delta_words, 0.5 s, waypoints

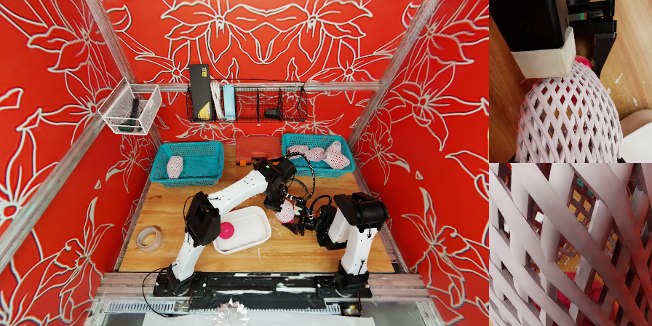R 182 846 386, -91 21 35, 36 2 93, 58. L 139 739 394, 30 95 2, -41 15 -90, 59. Camera 875, -1 77 64, 100 1 0

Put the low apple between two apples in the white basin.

R left 1 up 1 tipaway 0 close 5 L left 64 up 62 away 27 ccw 6 tipright 2 close 6
